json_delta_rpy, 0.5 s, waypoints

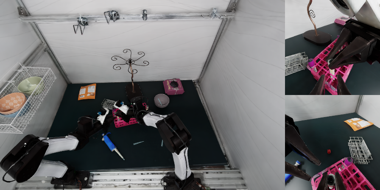R 359 89 115, 19 90 -39, 98 -21 -1, 14. L 326 120 117, 75 -58 -31, -62 -79 -1, 23. Camera -112 -110 876, 64 5 -77, 6 -100 -1

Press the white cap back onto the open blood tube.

{"right": {"position": {"x": -0.7, "y": -0.1, "z": -0.2}, "rotation": {"roll": 0.0, "pitch": 0.2, "yaw": 0.2}, "grip": 0.00}, "left": {"position": {"x": -3.0, "y": -1.7, "z": -6.4}, "rotation": {"roll": 0.2, "pitch": 0.9, "yaw": -0.7}}}
